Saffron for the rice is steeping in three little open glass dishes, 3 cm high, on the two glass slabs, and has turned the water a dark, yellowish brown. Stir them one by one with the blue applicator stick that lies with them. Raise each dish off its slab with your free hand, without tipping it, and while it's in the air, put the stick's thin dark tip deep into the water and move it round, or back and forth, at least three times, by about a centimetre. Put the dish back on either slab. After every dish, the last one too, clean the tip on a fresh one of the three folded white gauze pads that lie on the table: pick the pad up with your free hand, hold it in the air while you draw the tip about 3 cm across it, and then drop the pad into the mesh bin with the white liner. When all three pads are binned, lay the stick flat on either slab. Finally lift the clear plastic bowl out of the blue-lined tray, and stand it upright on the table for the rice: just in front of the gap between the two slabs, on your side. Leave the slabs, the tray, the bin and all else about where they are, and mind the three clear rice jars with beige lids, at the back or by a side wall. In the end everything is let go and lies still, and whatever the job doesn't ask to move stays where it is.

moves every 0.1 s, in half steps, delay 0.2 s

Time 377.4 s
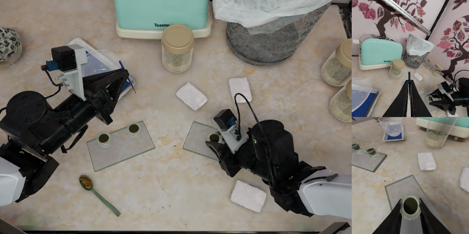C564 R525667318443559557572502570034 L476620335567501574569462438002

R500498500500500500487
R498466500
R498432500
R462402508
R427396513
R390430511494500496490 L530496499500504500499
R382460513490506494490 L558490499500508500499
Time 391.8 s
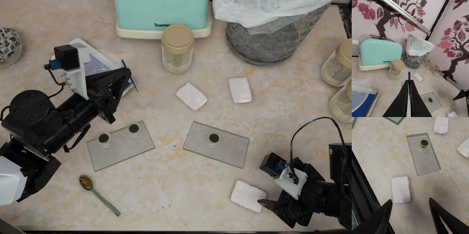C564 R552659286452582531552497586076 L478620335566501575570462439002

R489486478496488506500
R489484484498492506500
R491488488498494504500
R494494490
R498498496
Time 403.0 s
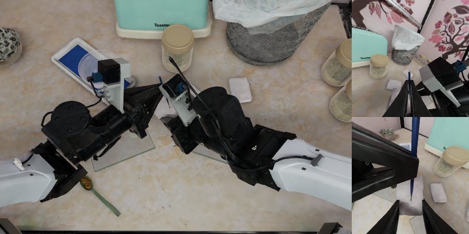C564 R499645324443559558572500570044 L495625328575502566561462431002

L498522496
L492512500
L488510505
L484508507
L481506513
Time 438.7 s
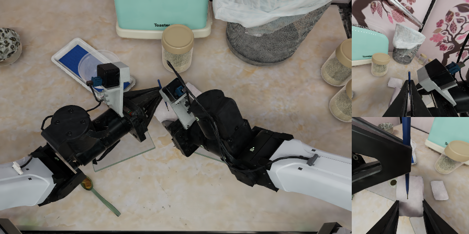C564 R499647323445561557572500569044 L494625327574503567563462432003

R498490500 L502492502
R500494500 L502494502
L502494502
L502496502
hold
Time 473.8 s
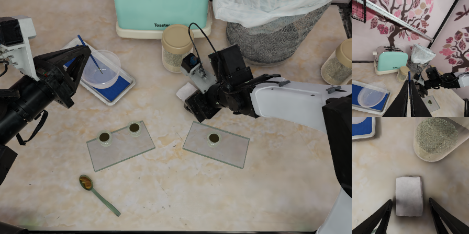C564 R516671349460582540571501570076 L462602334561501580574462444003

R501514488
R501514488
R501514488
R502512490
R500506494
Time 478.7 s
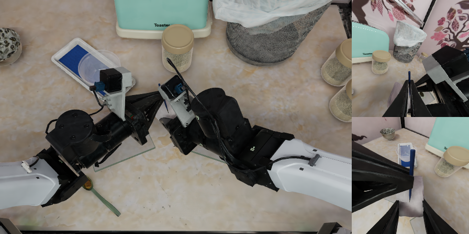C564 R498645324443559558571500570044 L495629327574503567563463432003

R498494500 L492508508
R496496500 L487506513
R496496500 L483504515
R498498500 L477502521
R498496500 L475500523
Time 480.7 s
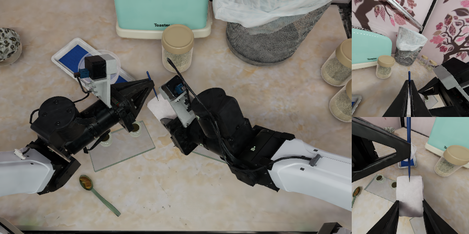C564 R498645323444559558572500570044 L489627333576499565560462430002

L496508504
L496508502
L496506502
L496506502
L496506502
L498506502
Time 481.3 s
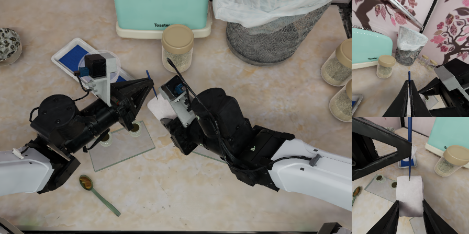C564 R498645323444559558571500570044 L489627333575500566561462430002

L498506502
L498506502
L498504502
L498504502
L498504500
L498504500
L498504500
L500504500
L500504500
L500504500
L500504500
L500498498
L502492498
L504478496
L506464494
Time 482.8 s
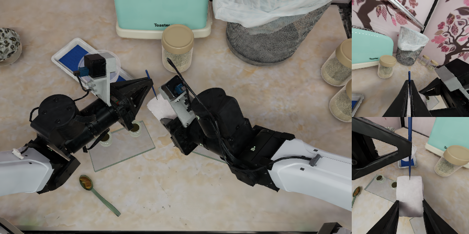C564 R498645323443559557571500570044 L488627334575501567562463431002

L510454492
L514446491502506496499
R504506498 L489452486495510512499
R506510496 L463454484489514529499
R526484489498506496490 L449472468482518547499
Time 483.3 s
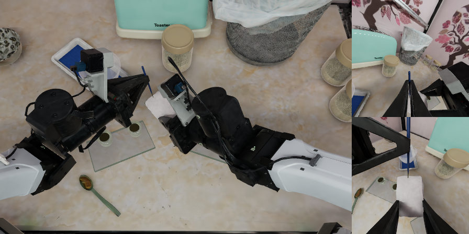C564 R497644324442557558571501570044 L486625334571507570567463435002

R545458484498512496490 L458502448473524559499
R584434496498518496490 L486560419461530568499
R613430513496524496490 L501598400455530574499
R631438528492528492490 L507608400455532574499
R627440528490524490490 L510590409459534570499
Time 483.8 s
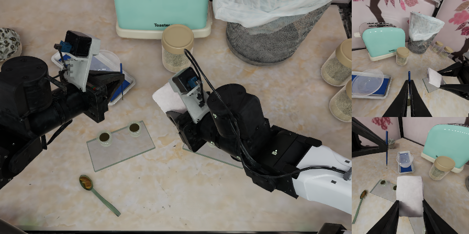C564 R504632324443552564575500567044 L474624331563540566577480439003

R621440523490520490490 L505568436465534566499
R619440521490516492490 L504558450467536562499
R617440517488514493490 L504550458467538560499
R615440517488512495490 L504546462464540556499
R609438515488512497490 L507540468464540554499
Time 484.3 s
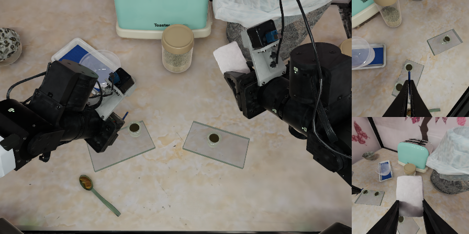C564 R532613333459549577588499547044 L472645318540584537570498429003

R607438515488510497490 L505540470462540552499
R601440527488512499490 L507534474466538546499
R596446542486512501490 L507530476470534541499
R574470577486514503490 L511512479481522523499
R555486604486516503490 L517498485490512506499
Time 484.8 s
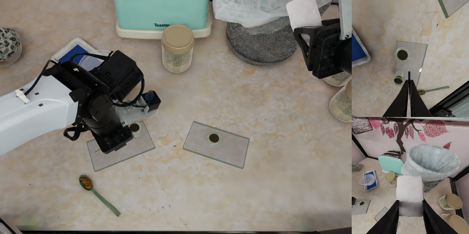C564 R559592341474546585595497531044 L470657313505600507550504414003

R524510629488516505490 L522486491496504494499
R511520644490520504490 L530486497499502488499
R503524652494524504490 L536486500501500486499
R495516660500526504490 L536488502501500486499
R497510644502526504490 L532488503501498486499
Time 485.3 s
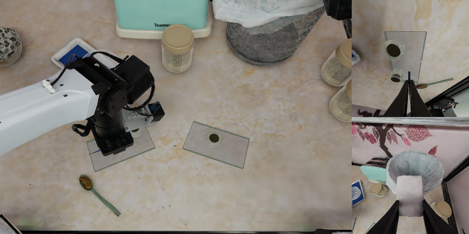C564 R569589365484550585598499519044 L468659311493600500543503410003

R500508628502526504490 L526492501501498488499
R504508578500518504490 L518496499500496492499
R504510540498512504490 L512496501500496494499
R503516512496506502529 L506496502
R498514508496504502529
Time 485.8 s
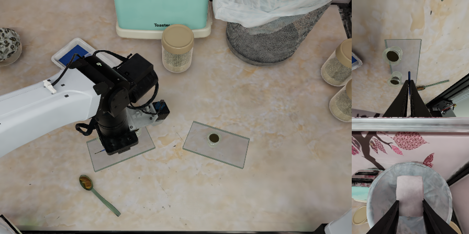C564 R568590389494547588600499507044 L471658311498600500542501409003

R496514508496502502518
R496514508
R494514508
R494514506
R496514502
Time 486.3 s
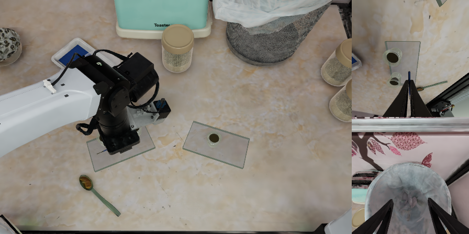C564 R569590390495547588600500505071 L472658311499600500544500410003

R498510500
R502506498
R500504498
hold
hold
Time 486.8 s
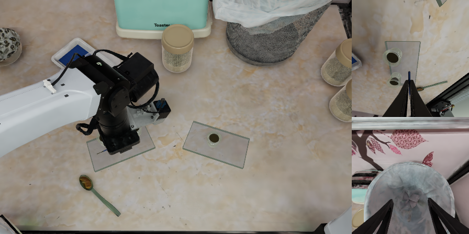C564 R568591391495548588600501505071 L472658311499600500544500410003

hold
hold
R502498460496500500500 L500524502
R504496420492498498500 L502548502
R508494366488496499500 L502560500
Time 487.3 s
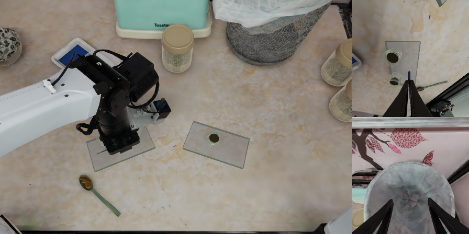C564 R568591390495549587600501505071 L472658311499600500544500410003

R508474331490494498500 L500566498
R508466317492492498500 L500558500
R508476319488490499500 L500550500
R500526330482490497500 L500540498
R497570338476490497500 L498536494
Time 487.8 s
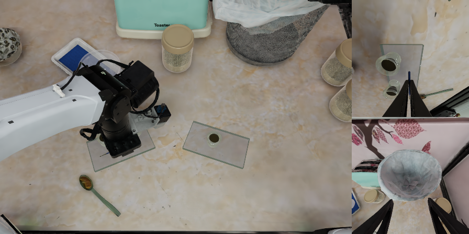C564 R569588365494554584600501506071 L472665312500600501544501410003

R488620362472490497500 L494532492496500504499
R481640387474488497500 L492530490494500506499
R472650411478488497500 L491526488494500506499
R468650423484488497500 L491524488494500506499
R471624441492490498500 L492524490494500506499
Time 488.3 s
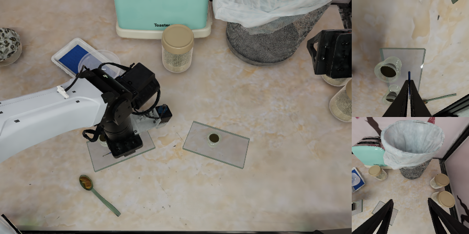C564 R568604336492566575599501510071 L473666313502600503543502410003

R480600453498494500500 L492524490494500506499
R489550478 L492522490494500506499
R496518494508502502500 L494514492
R500496504510502502500 L496504498
R500496502508502502500
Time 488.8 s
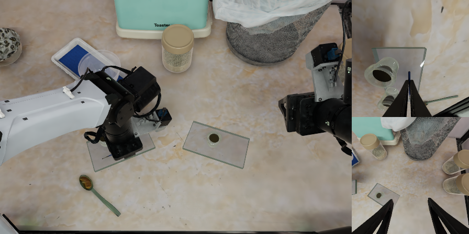C564 R563628323488574566599501517071 L473669312499600500543500410003

hold
R500504496
R500504496
hold
hold
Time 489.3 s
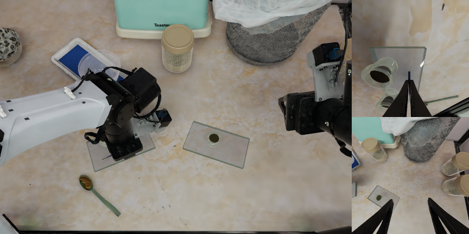C564 R563627324489572569599501516071 L473669312499600500543500410003

hold
hold
L502500500500500500531
L502500500500500500531
L500500500500500500520
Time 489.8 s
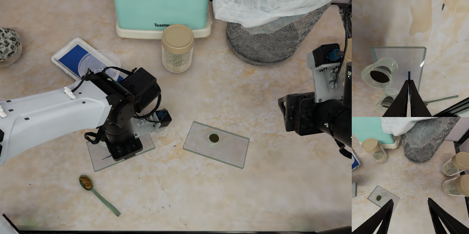C564 R563628324488571569599501516071 L473669312499600500543500410007

hold
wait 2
L502464500
L500428500
L489390529508498500500
L474362555514498499500
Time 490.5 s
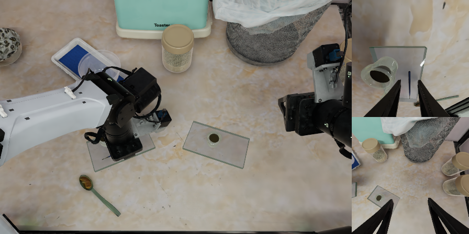C564 R563628324488571569599501516071 L472669312498600499543500410033

L452368586520496501500
L431384605522496505500
L419420618522498507509
L420444626522500509509
L431474615518502509510
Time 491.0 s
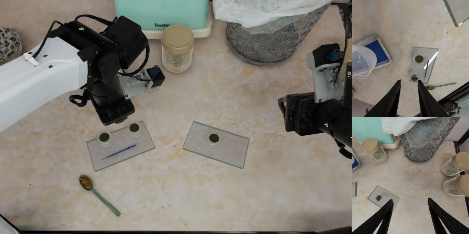C564 R563628324488571569599501516071 L468647328501599512548510413034

L443490603516504509505
L467494564512506505500
L488488539510506502500
L499486522508506500500
L501484518508504500500
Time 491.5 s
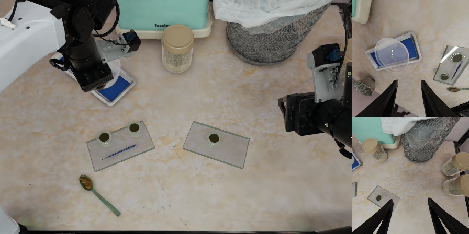C564 R563628324488571569599501516071 L456644346495598520550519416046

L501486516506504500500
L501488514506504498500
L501490512506502498500
L498496508
L496496504
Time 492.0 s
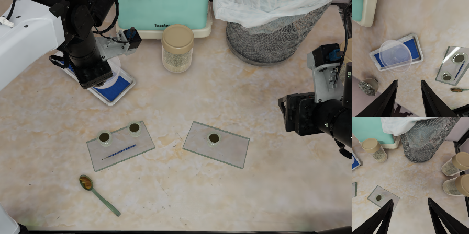C564 R563628324488571569599501516071 L457642347496597522548521415046

L498496502
hold
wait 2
L510518506
L519538513
L525558517
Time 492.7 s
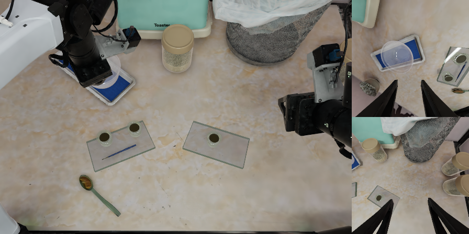C564 R563628324488571569599501516071 L456642348496597523548522415046

L529576515
L520584509
L514582507
L508572506
L504564506
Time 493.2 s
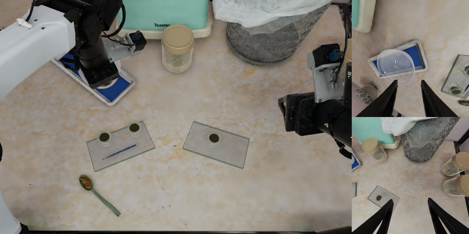C564 R563628324488571569599501516071 L459651352497597524548523415046

L504552504
L504544500
L502536496
L502534494
L500530490494500502495
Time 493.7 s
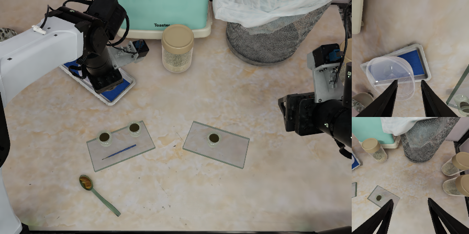C564 R563628324488571569599501516071 L460659354497597525548524415046

L499528488494500502495
L497526486492500502491
L497526486492500502491
L497524486492500504491
L497524486492500504491
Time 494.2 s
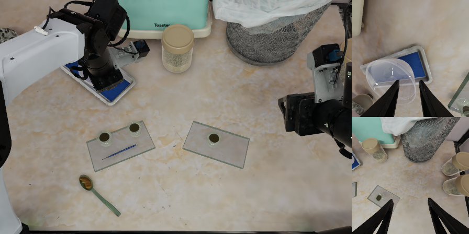C564 R563628324488572569599501516071 L460660355498597526548524416036

L497520486494500502491
L499514488496500502491
L502506494498500500491
L504498500500500500491
L502498500500500500492
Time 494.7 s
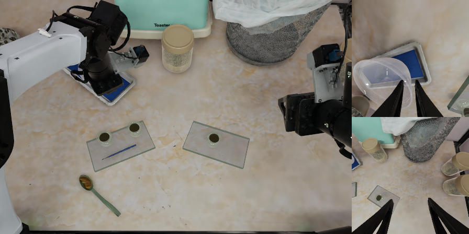C564 R563628324488572569599501516071 L459663353496597523548522415019

L502498500500500500494
L502498502500500500495
L502498502500500500495
hold
hold
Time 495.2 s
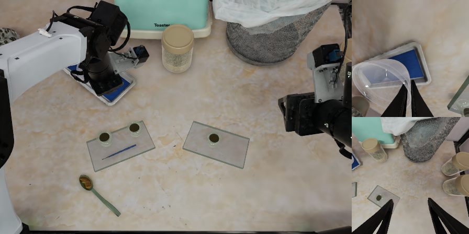C564 R563628324488572569599501516071 L459663353496597523548522415005

hold
L500498502502498500506
hold
hold
hold
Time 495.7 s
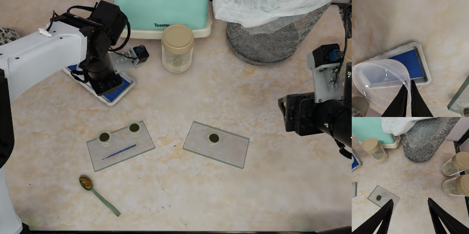C564 R563628324488572569599501516071 L459663353496597523548522415005

hold
L500464500
L500430500
L509386488
L517354471
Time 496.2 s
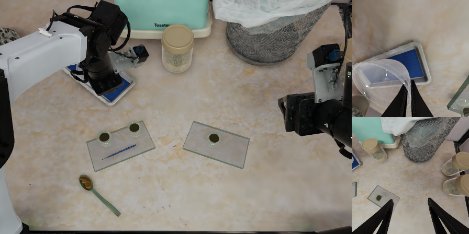C564 R563628324488572569599501516071 L459662354495597522548522415005

L536374422
L553406379
L563450351494500502500
L565482345492496502500
L559496353494492502500
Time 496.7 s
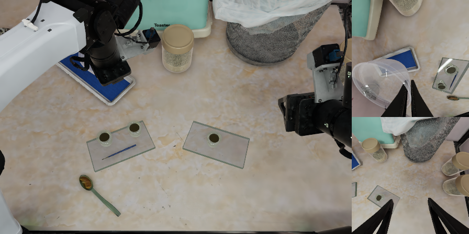C564 R563628324488572569599501516071 L468641345497597526546524415005

L558496361498488502500
L560490365500488500500
L560488367502486498500
L558490367502486498500
L554492369502486500500
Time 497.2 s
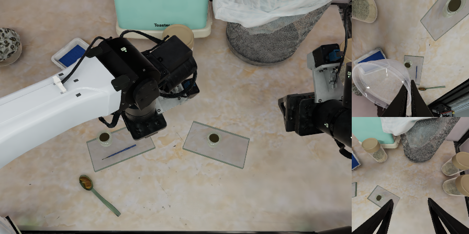C564 R563628324488572569599501516071 L486641316497597523542522412005

L550500374502484500500
L553508381502484500500
L540542414502484502500
L528574445502486502500
L507588480502486502500
